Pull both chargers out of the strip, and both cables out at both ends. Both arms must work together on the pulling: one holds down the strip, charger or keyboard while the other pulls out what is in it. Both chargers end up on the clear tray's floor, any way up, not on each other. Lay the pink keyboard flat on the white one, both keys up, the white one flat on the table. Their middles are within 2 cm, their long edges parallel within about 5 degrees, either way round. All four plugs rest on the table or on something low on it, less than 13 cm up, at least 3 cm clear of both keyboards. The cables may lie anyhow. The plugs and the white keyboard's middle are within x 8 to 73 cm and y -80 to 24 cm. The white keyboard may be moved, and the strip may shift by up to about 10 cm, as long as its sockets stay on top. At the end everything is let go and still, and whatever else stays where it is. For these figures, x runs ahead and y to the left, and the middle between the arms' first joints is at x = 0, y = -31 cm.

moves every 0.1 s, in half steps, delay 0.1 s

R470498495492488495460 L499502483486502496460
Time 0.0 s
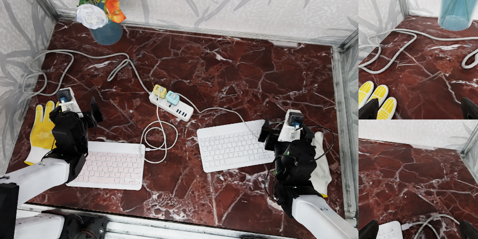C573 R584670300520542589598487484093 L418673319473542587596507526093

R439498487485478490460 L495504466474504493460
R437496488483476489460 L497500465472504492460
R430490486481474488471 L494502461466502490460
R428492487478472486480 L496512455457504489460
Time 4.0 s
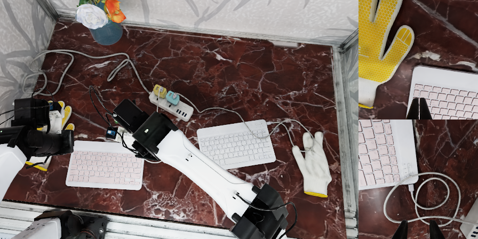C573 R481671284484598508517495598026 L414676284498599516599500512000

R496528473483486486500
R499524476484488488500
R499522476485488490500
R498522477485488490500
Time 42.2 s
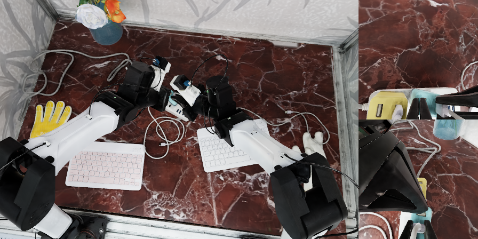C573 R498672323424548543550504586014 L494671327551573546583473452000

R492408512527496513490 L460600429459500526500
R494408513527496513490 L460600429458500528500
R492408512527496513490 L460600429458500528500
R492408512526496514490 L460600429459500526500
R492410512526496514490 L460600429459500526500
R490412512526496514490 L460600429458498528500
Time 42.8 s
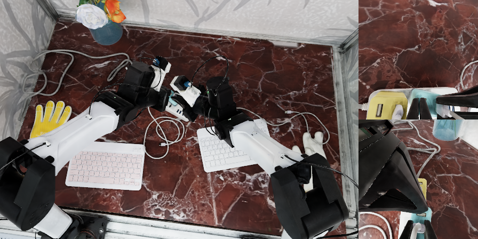C573 R499672322424548543551503586014 L494671327552573545582472451000

R487414513526496514490 L458600433458498528500
R486418515525496513490 L458600433460498529500
R493476507508498505490 L458600433460498529500
R501572498481500493490 L458600433460498529500
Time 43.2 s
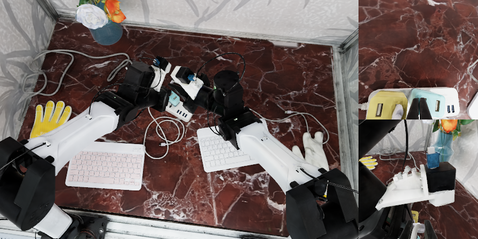C573 R496645326417525551549486586014 L494671327552573545582472451000

R508628491465502485490 L458598433460498529500
R508626491465504485490 L458600433460498529500
R508606488469502485490 L458600433460498529500
R508570491479502489490 L458600433460498529500
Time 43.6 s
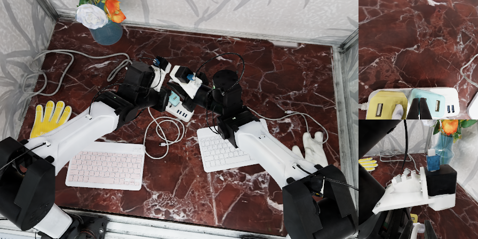C573 R496656325418533548548493587014 L494671327552573545582472451000

R508532495488504492490 L458600433460498529500
R506510499495502497490 L458598433460498529500
R503504499 L458600433460498529500
L458600433460498529500
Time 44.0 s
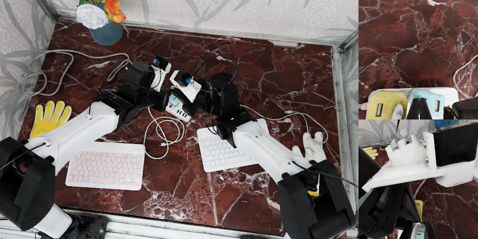C573 R497661324420538546549496587014 L494671327552573545582472451000

L458600433460498529500
R500496500 L458600433460498529500
R500496500 L458600433460498529500
R500496500 L458600433460498529500
R499496502 L458600433460498529500
R513502517497508498490 L468574446469498523500
R525508532491514492490 L475548461478498517500
R535512546486520489490 L486524474485500509500
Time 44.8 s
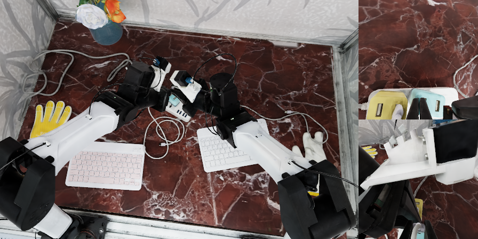C573 R498662325421540547550497586014 L494671327552573545582472451000

R531508544487518491490 L486522477486500510500
R537516550483520489490 L491494485491500506500
R540526552478524486490 L495466492495500504500
R540528552477524488490 L498454496499498502500
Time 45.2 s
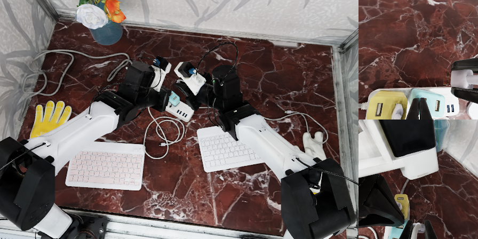C573 R503663332428547551558498582014 L494671326551574544583472451000

R547532556475528487490 L498426499
R552540559472530484490 L501396503
R542536550475526487490 L501392506507498497500
R543546549472528484490 L490392505502492497500
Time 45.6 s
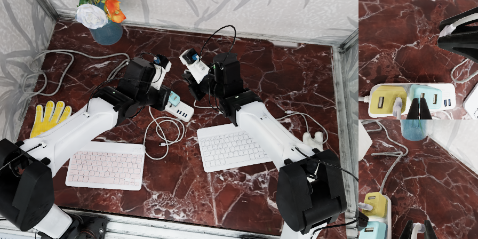C573 R509666341439557555568501574014 L494665327550576542583472452000

R544556550469532485490 L476408501493486496500
R534548543474528488490 L475430498490486496500
R537558543473530487490 L465444499486480496500
R537566543472532484490 L460452496481476493500
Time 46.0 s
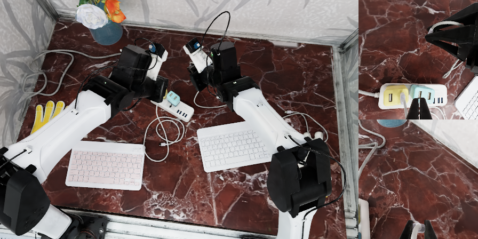C573 R514672348450567555576504565014 L491659328548577541585470457000

R528556542475528487490 L464454496484476492500
R529558533477526488490 L465456499484474492500
R530556524476524489490 L469458497484476492500
R527548524480522490490 L471456498485476490500
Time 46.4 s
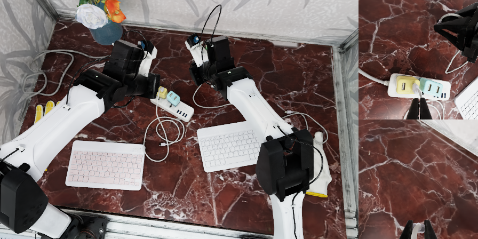C573 R516680354461575554583504555014 L485658328544581538589466471000

R524544522482520491490 L474458500487478491500
R520534510485516493490 L482464498490484494500
R515530502489512498490 L485466498490486494500
R513528499491508499490 L485468498490486494500
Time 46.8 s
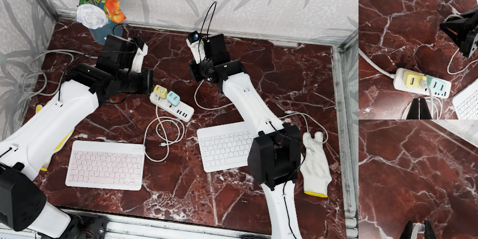C573 R518684357467579552586503550014 L481657329542583537591463480000

R509526501496506500490 L482472498490486494500
R508530503496506500490 L481474500490484494500
R508534503496506500490 L484478499489486495500
R508536503496506500490 L484478499489486495500
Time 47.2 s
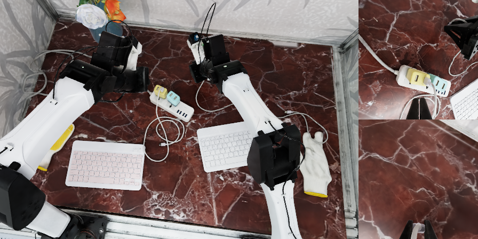C573 R519686357468580551587503549014 L477656329541584535591460488000

R507534504496506500490 L488478500492488495500
R507528504 L493484500493490496500
R504522505 L497488498495494497500
R504514505 L501486498497496498500
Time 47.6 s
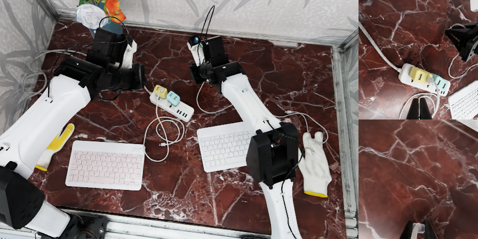C573 R519688356469581550587503548014 L476655329541585535591459493000

R503512507 L503486499
R503512507 L503486499
R503512507 L502484501
R503508507 L502486501
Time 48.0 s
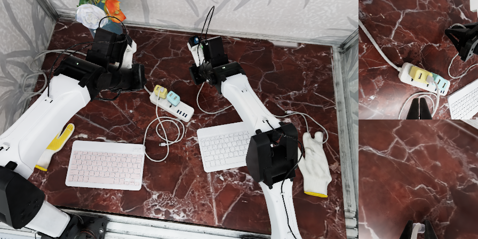C573 R519690356470581550588504548014 L476655329541585534591459494000

R503500507 L501492498
R502490508
R500488507
R498490506
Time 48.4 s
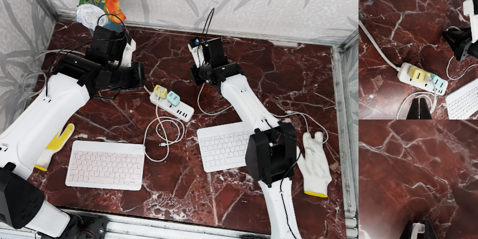C573 R520691357470581550588504546014 L476654329541585534591458495000

R499494502
hold
hold
hold
R500498500500498500527 L502502501489488498540
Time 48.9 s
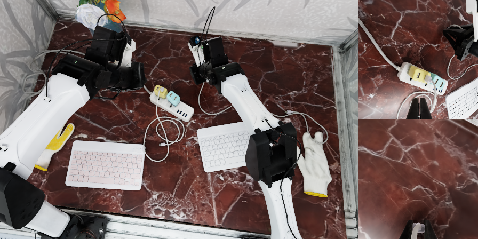C573 R520690357470581551589504546014 L476654329541585534591458495000

R498498499500498500527 L500508500477476495540
R498498499500498500520 L500512500468466494540
L499518494461460494515
R501470498 L498522489461460494508
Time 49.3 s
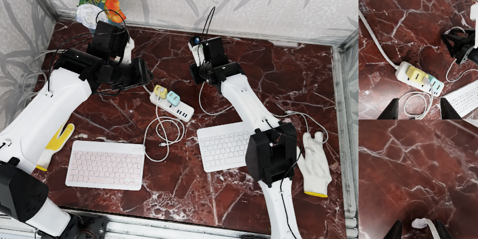C573 R520690357470581551589504546039 L476654330539587530589456511053

R501440498 L497520486463462495500
R499426497 L495518485467468496500
R496418476502494504500 L496518488467468496500
R492424452504486505500 L496518488463466495500
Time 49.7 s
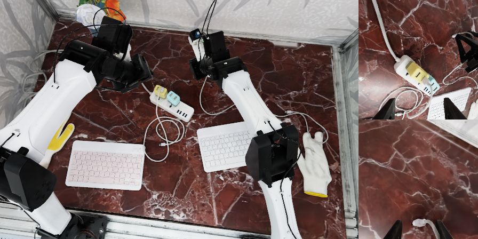C573 R519682359469579553588504546039 L476656329537590523584457532053

R490440449501486506500 L495518490469470497500
R476426449514478511500 L493518488469470497500
R464422444523472517500 L490518486468470498500
R464434434523470517500 L492516490471472498500
